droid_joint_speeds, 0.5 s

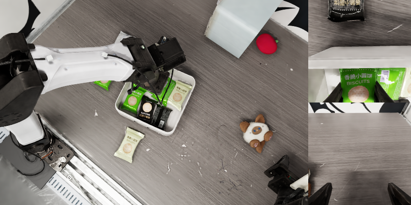R joints 1 92 21 42 4 1, 378 -308 52, 87 -5 -49, -5 -100 2, 85. L joints -26 105 69 -43 -7 -37, 336 167 32, 19 4 -98, 21 -98 0, 41. Camera 145 5 763, 19 15 -97, 62 -79 0

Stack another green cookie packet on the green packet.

[0.00, 0.00, 0.00, 0.00, 0.00, 0.00, 0.00, -0.01, -0.10, 0.17, -0.28, 0.00, -0.01, 0.58]
